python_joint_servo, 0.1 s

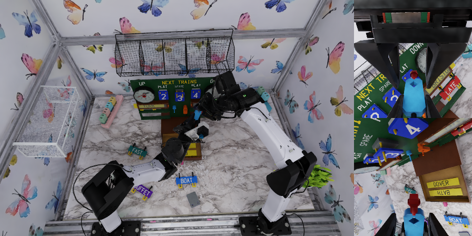R joints 26 105 114 -61 -16 57, 396 -58 294, 39 52 -76, -29 -71 -64, 43. L joints -50 101 52 58 -22 43, 369 -38 277, 87 -46 14, -28 -72 -64, 26. Camera -89 36 945, 57 0 -82, -3 -100 -2
right.servo_j([0.460, 1.836, 1.990, -1.071, -0.286, 0.997])
right.gripper.move(0.043)
left.servo_j([-0.879, 1.764, 0.904, 1.013, -0.388, 0.755])
left.gripper.move(0.026)

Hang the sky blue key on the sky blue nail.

right.servo_j([0.461, 1.840, 1.988, -1.062, -0.273, 0.999])
right.gripper.move(0.045)
left.gripper.move(0.014)
